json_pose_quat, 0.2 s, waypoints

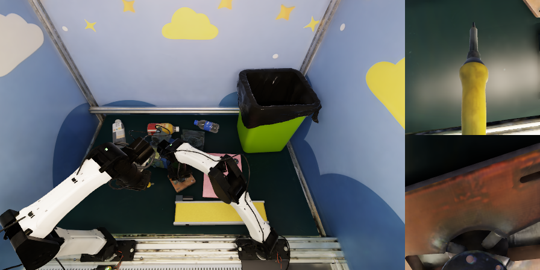R 296 37 44, -1 -1 -100, 24 -97 1, 39. L 184 168 212, 14 -3 -99, -18 -98 0, 14. Camera -121 -53 879, 64 -2 -77, -1 -100 1
{"right": {"position": [0.296, 0.037, 0.044], "rotation": [0.003, 0.992, 0.123, -0.003], "gripper": 0.039}, "left": {"position": [0.184, 0.168, 0.212], "rotation": [0.006, 0.993, -0.091, 0.072], "gripper": 0.014}}

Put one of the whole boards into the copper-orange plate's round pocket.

{"right": {"position": [0.299, 0.035, 0.040], "rotation": [0.002, 0.993, 0.120, -0.006], "gripper": 0.028}, "left": {"gripper": 0.000}}
